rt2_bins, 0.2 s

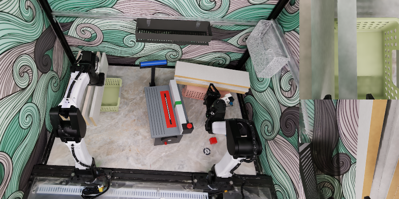R 464 -302 186, 100 -7 -1, -1 0 -100, 29. L 459 318 190, 41 1 -91, 2 -100 0, 34. Camera -122 28 1000, 51 0 -86, 4 -100 2

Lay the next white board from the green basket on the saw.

0 128 128 128 128 128 128 174 128 128 128 128 128 128 255
